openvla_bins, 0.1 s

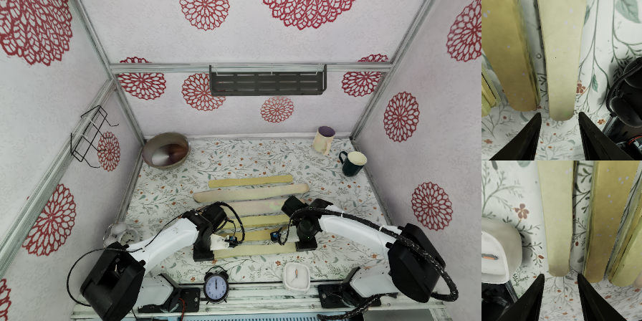R 219 306 838, 0 64 77, -8 -77 64, 49. L -128 337 830, -1 64 77, 9 77 -63, 50. Camera 892, 0 -63 -77

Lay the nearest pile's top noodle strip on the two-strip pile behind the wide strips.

128 128 128 128 128 128 134 127 129 129 127 128 128 137
